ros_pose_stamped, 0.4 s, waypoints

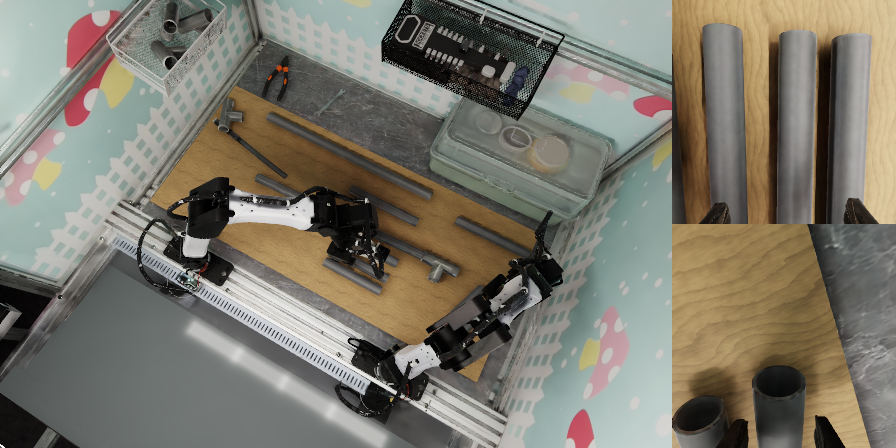R 290 -470 35, 2 -2 -100, -36 -93 1, 38. L 215 -85 76, 1 -36 -93, -100 -2 -1, 56. Camera -76 -184 1206, 28 16 -95, 49 -87 0
right_pose: {position: {x: 0.2897, y: -0.4696, z: 0.0350}, orientation: {x: 0.983, y: -0.183, z: 0.012, w: 0.007}}
right_gripper: {position: 0.0379}
left_pose: {position: {x: 0.2146, y: -0.0847, z: 0.0761}, orientation: {x: 0.702, y: -0.688, z: 0.135, w: 0.128}}
left_gripper: {position: 0.0556}

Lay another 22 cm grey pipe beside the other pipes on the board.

right_pose: {position: {x: 0.2886, y: -0.4687, z: 0.0186}, orientation: {x: 0.983, y: -0.182, z: -0.002, w: 0.001}}
right_gripper: {position: 0.0000}
left_pose: {position: {x: 0.2329, y: -0.0242, z: 0.1041}, orientation: {x: 0.762, y: -0.613, z: 0.180, w: 0.102}}
left_gripper: {position: 0.0567}
